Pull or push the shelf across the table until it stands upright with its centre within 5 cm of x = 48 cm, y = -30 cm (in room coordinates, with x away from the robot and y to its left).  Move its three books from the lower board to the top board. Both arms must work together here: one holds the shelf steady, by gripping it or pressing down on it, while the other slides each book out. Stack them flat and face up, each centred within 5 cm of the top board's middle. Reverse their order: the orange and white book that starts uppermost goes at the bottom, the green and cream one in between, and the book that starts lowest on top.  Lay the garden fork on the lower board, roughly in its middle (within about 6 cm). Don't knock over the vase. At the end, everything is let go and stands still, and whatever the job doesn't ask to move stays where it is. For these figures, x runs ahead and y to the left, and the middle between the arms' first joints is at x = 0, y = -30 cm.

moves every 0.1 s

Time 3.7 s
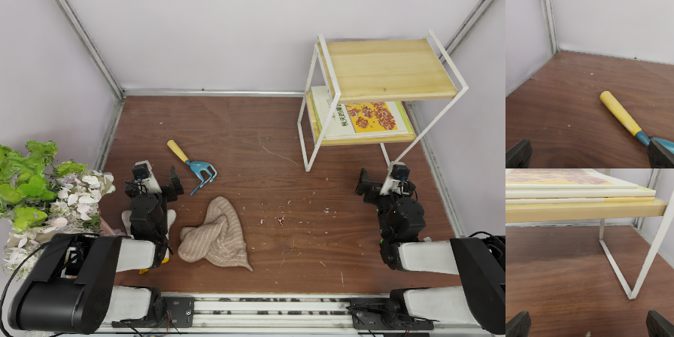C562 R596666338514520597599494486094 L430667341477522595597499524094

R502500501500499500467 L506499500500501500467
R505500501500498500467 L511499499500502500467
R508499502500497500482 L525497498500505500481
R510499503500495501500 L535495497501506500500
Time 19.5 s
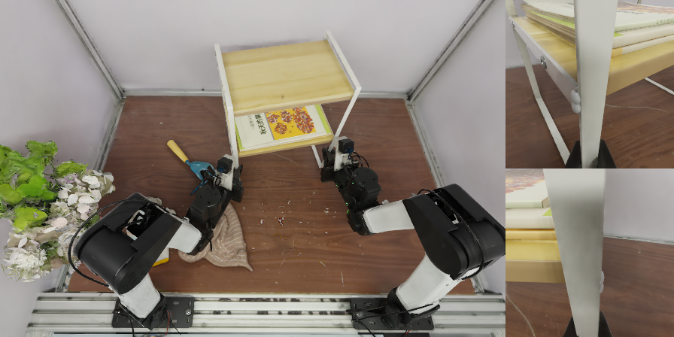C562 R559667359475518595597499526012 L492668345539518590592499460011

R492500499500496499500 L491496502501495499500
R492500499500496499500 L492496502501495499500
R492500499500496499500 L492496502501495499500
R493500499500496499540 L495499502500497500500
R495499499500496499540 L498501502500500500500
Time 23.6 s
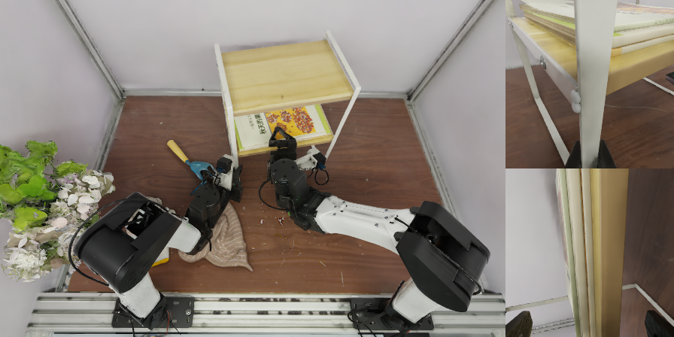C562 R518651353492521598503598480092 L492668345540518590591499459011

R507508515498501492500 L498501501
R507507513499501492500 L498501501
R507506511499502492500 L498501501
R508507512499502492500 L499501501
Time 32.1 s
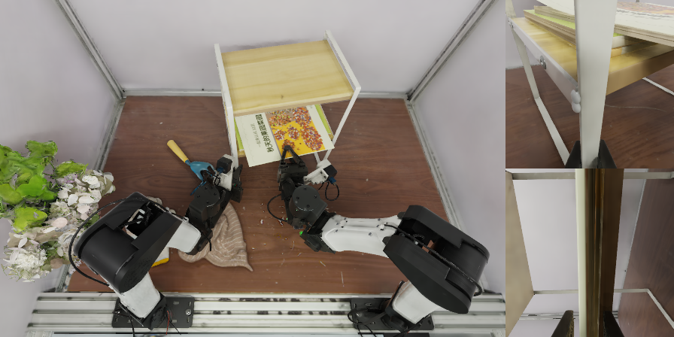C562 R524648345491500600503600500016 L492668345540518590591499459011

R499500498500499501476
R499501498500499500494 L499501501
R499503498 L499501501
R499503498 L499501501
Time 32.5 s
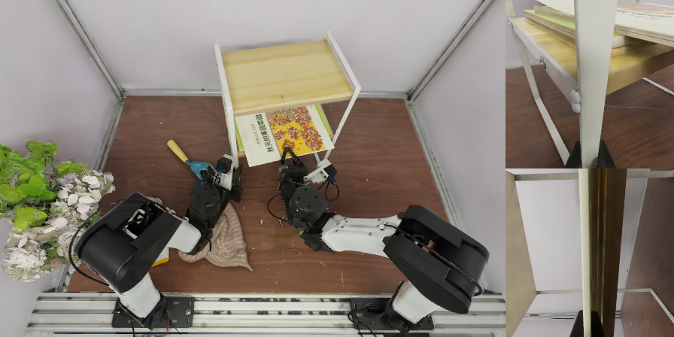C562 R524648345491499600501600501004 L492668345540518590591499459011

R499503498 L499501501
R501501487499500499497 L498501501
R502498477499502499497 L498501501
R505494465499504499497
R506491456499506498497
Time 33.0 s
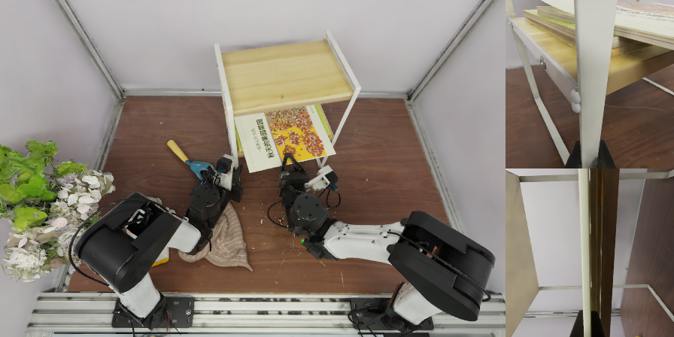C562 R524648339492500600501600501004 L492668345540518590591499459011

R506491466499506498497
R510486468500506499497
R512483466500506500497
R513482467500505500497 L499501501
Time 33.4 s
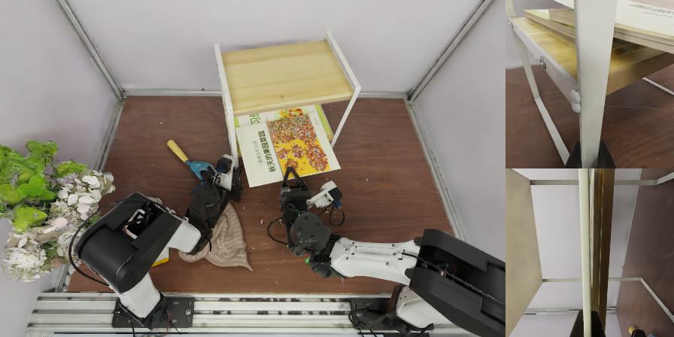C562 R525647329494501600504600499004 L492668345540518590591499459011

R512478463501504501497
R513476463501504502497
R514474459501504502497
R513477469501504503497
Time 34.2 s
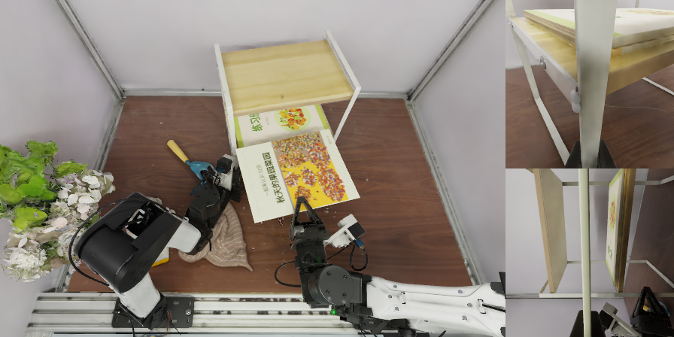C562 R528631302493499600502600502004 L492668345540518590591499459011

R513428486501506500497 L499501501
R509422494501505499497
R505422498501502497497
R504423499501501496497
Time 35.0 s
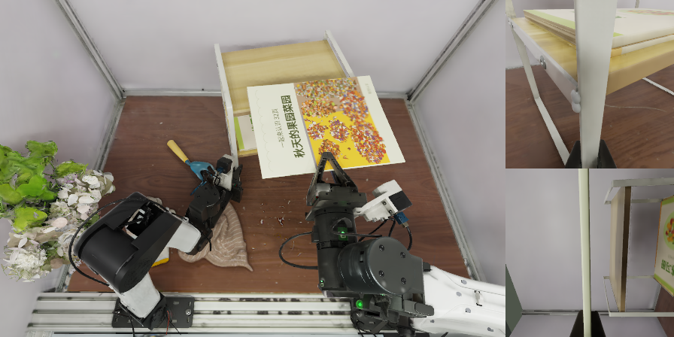C562 R531592308503496600501600504004 L492668345540518590591499459011

R485497542500494497497 L499501501
R482499541500493499497
R484494541501493503497
R486490539501493505497
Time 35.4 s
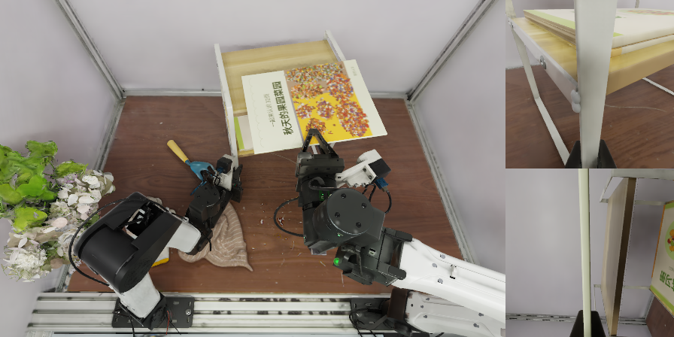C562 R528596321503498600508600502004 L492668345540518590591499459011

R489487529502494506497 L498501501
R490485524502494506497 L499501501
R491484520503495507497
R493483520503496507497
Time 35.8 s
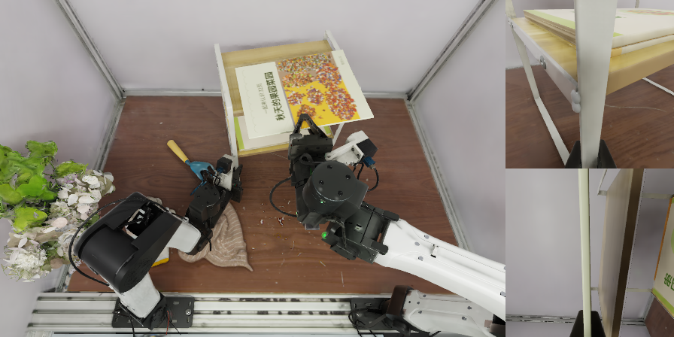C562 R525598332500499600509600501004 L492668345540518590591499459011

R495483517503497507497
R496481513503497507497 L498501501
R498479510504497508497
R499479507504498508497
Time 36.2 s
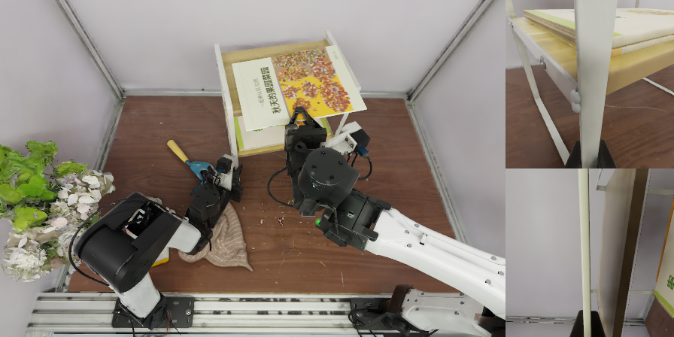C562 R524599337499500600509600500004 L492668345540518590591499459011

R500480506504498507497 L499501501
R499479506504499507497
R499478507504499508497
R500477508504499508497 L499501501
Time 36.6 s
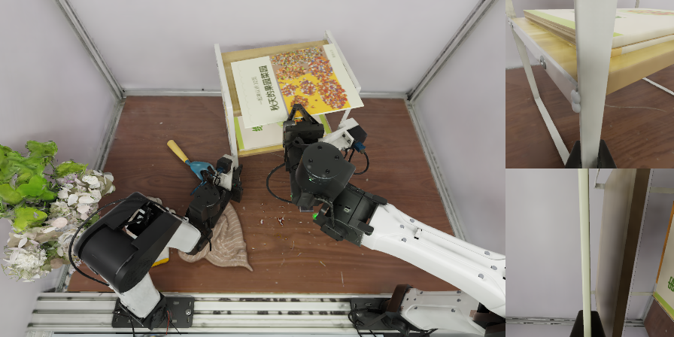C562 R523600340498500600510600500004 L492668345540518590591499459011

R501478505504499508497 L498501501
R502478502504499507497 L499501501
R501478499504499507497 L499501501
R501478499504499507497
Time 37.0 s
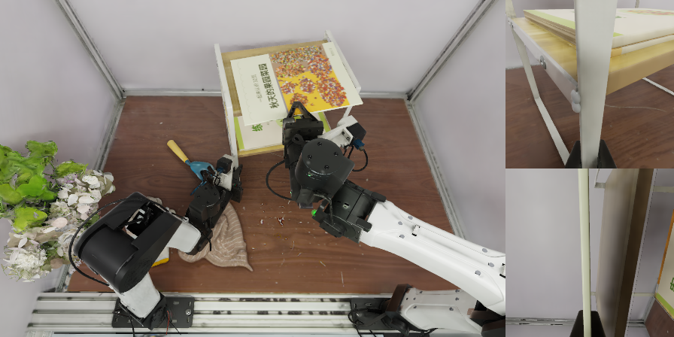C562 R523600341498500600509600500004 L492668345540518590591499459011

R501478499504499507497 L498501501
R502478499504499507497
R502478499504499507497
R502478499504499507497
R502478499504499507497
R502478499504499507497
R502481499504500506497
R503484499503500506497
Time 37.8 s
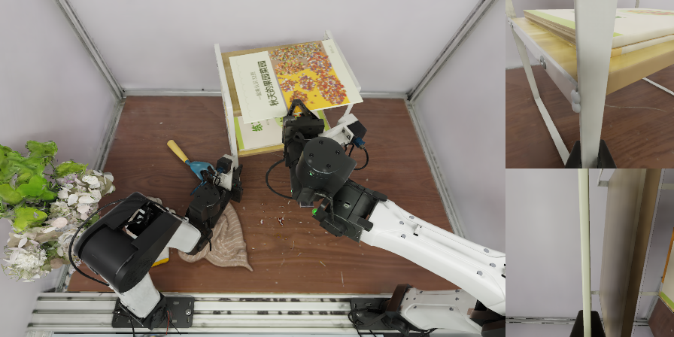C562 R523598341497500600508600501004 L492668345540518590591499459011

R503484499503500506497
R503484498503500505497
R503484499503500505497
R503484499503500505497
R502485499503500505497
R503484499503500505497
R503484499503500505497
R503484499503500505497
R503484499503500505497
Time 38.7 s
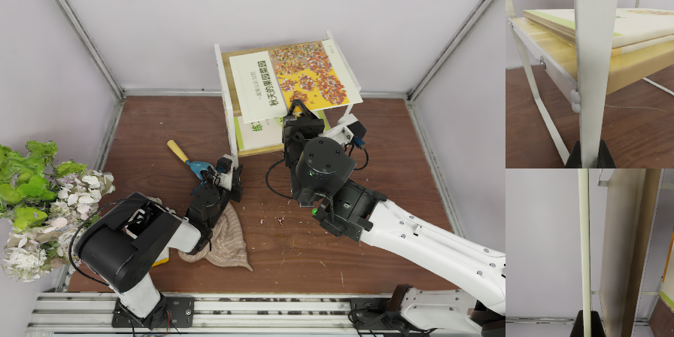C562 R523598341497499600507600501004 L492668345540518590591499459011

R503484499503500505497
R502486498503500505497
R502490498502500504497
R502493498502500503497
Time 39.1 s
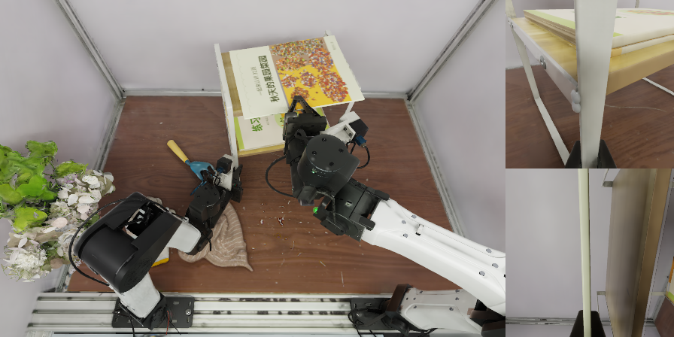C562 R523596341498498600505600502004 L492668345540518590591499459011

R501494498
R501494498
R502495498
R501495498
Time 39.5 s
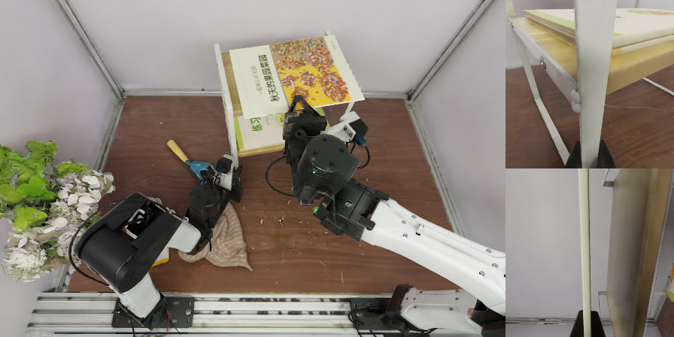C562 R523596341498498600504600502004 L492668345540518590591499459011

R501495498
R501495498
R500504504503500501497
R498512510505500501497
R498525510504500500497
R496540509
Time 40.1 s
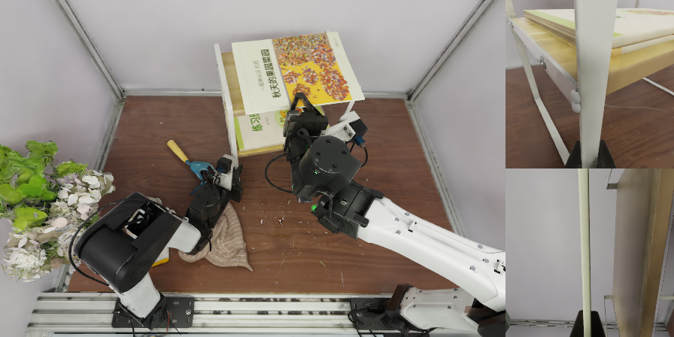C562 R524598343499493600501600507004 L492668345540518590591499459011

R494545505500499496497
R495539502500498497497
R497526501
R499523500498499495497
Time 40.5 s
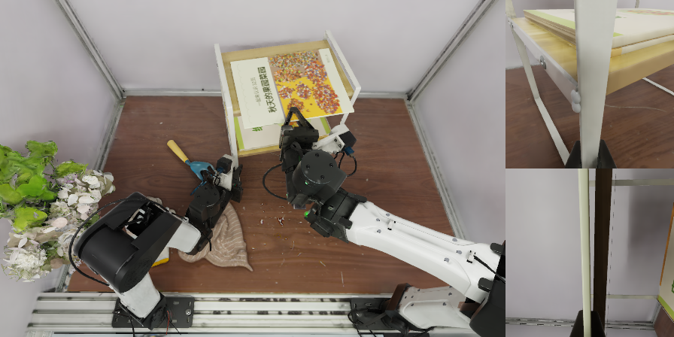C562 R523607344498494600502600506004 L492668345540518590591499459011

R499523500496499493497
R498526501495499491497
R498525501495499491497
R498525501495499491497
R497525504495499491497
R496525507495500491497
R495525510495500491497
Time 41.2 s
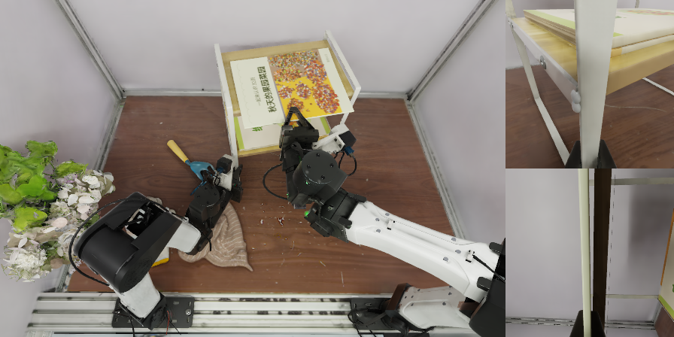C562 R523607345498494600502600506004 L492668345540518590591499459011

R495525509495500491497
R495525510494500490497
R495525511494500490497
R494525513494500490497
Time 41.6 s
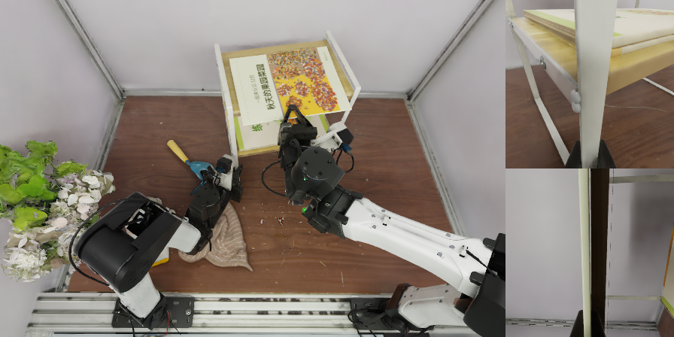C562 R522608347498493600501600507004 L492668345540518590591499459011

R494525511494500490497
R495525507494500489497
R496525506494500489497
R496525506494500489497
R496525506494500489497
R496525506494500489497
R496525506494500489497
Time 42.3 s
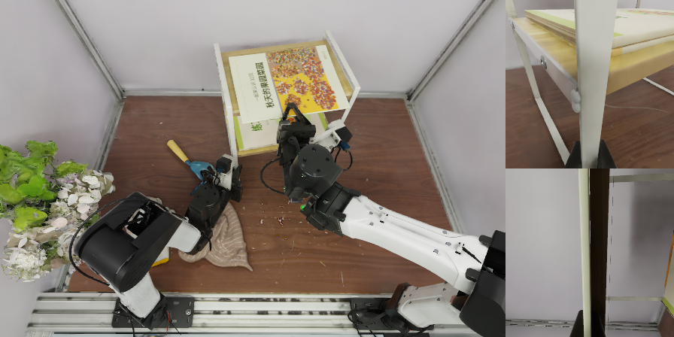C562 R522608348498493600500600507004 L492668345540517590592499460011

R496524505494500490497
R497524505494500490497
R497524505494500490497
R499514502497500495540 L499500500
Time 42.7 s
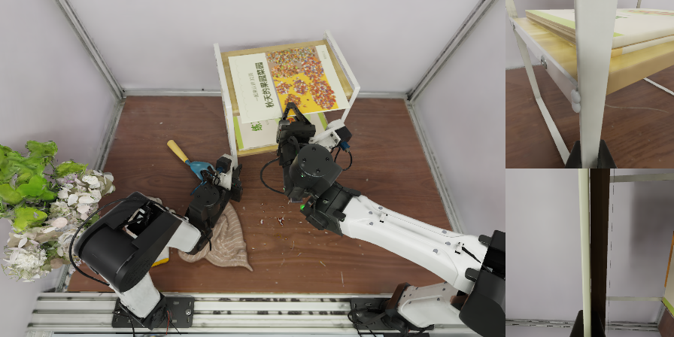C562 R521608348498493600501600507004 L492668345539517590592499460011

R501504500500500500540 L498500501
R501505500500500499540
R500506499500500499540
R499507498499500499540
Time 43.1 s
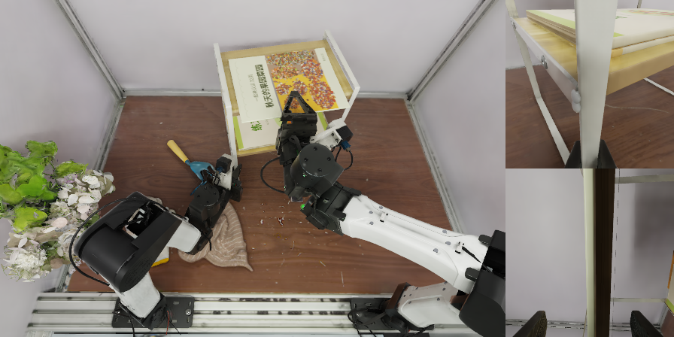C562 R522607348498492600500600508076 L492668345539517590592499461011

R499508498499500498524
R501510488498500498508
R503510477
R507516466
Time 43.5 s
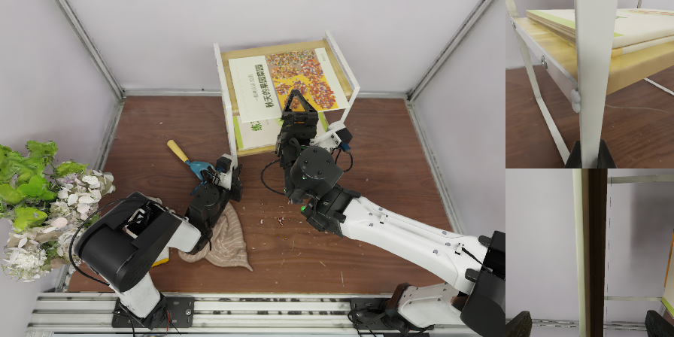C562 R522609346497493600501600507092 L492668345539517590592499461011

R510515456
R512524465495501499500
R512535478491501498500
R511537489489501497500
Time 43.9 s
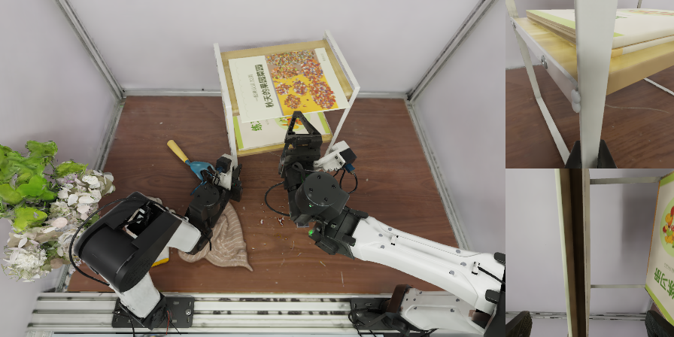C562 R523614337496496600501600504092 L492668345539517590592499461011

R509547493487501496500
R508552494486500496500
R508557494485500496500
R507545495488500496500
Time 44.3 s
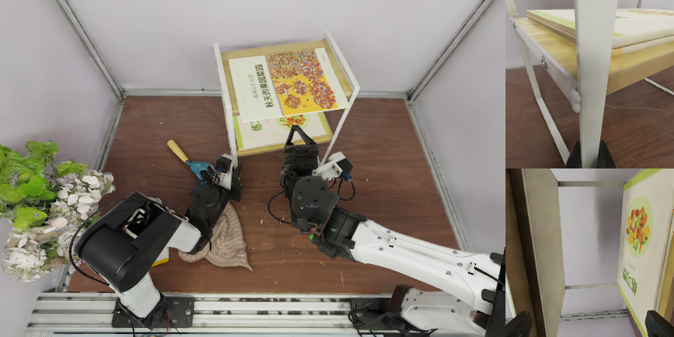C562 R524626336496508600504600493092 L492668345539517590592499461011

R507546498487500496500
R507551501485499495500
R507556502484499494500
R503556513487499494500
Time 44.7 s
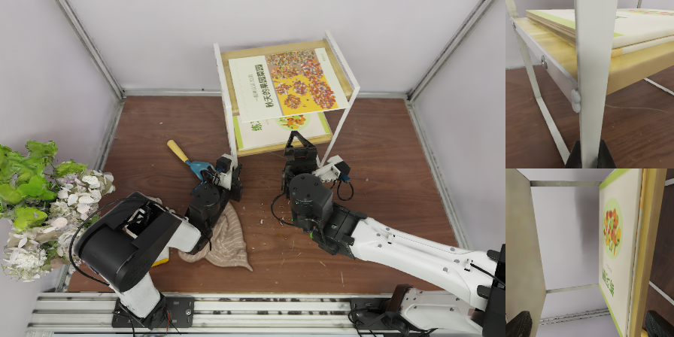C562 R525634337495517598505598483092 L492668345539517590592499461011

R500552522491500495500
R500541520494500496500
R496526525497499499500
R493511528
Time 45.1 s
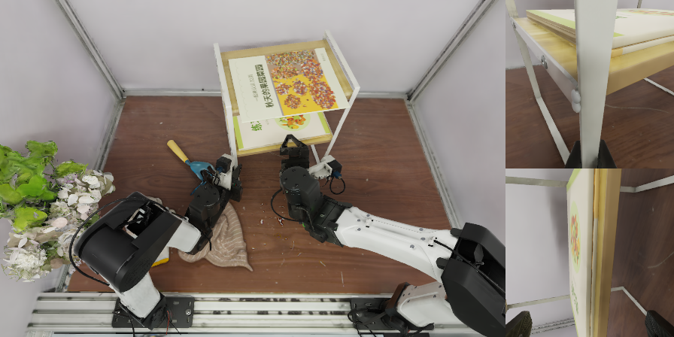C562 R525647345496525597509596475092 L492668345539517590592499461011

R492506528
R493509525
R494511519
R494510517
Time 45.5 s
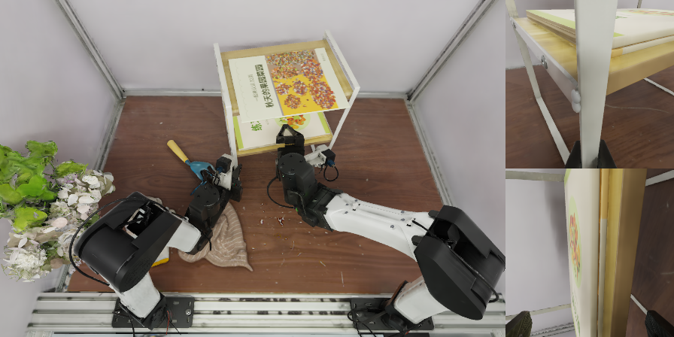C562 R524649354495524597508597476092 L492668345539517590592499461011

R496510515
R497507510
R498507508
R499507507
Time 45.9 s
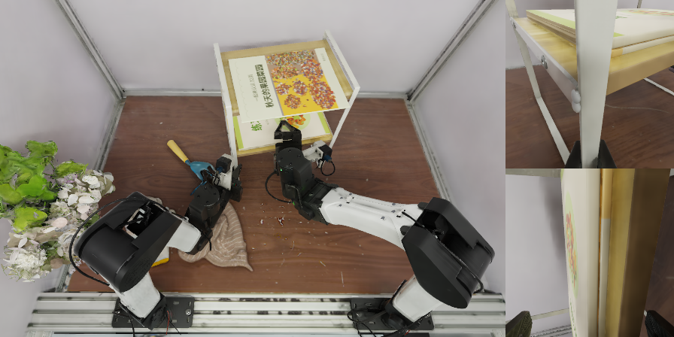C562 R522650358494524597508597476092 L492668345539517590592499461011

R499508507
R499510507
R499510507
R499509506
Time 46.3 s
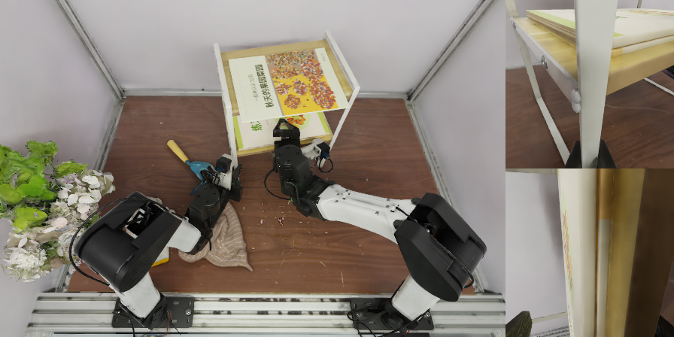C562 R522651360494524597508597476092 L492668345539517590592499461011

R500507504
R500506502
R500505500
R501505499
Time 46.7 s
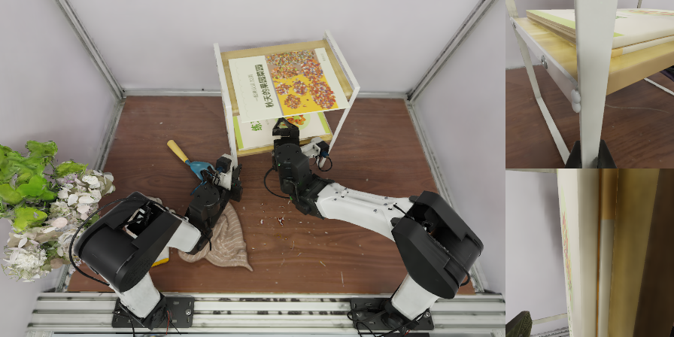C562 R522652361494524597508597476092 L492668345539517590592499461011

R501506499
R501506499
R501506499
R501506499
R501506499
R501506499
R501505499
R502504499
R502503499
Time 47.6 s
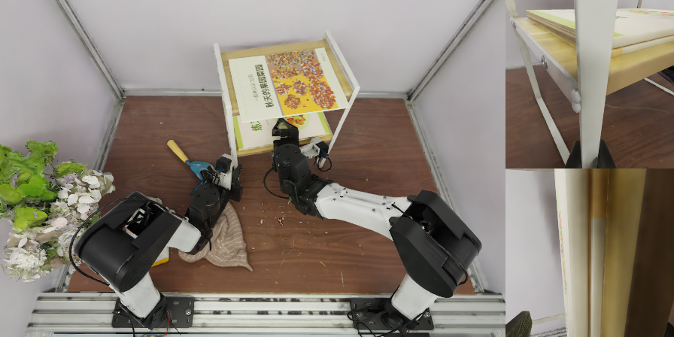C562 R522652362494524597508597476092 L492668345539517590592499461011

R502503499
R502503499
R502503499
R502503499
R502503499
R502503499
R502503499
R502503499
R502503499
R502503499
R502503499
R501503499
R501512499
R501520499
R501528499
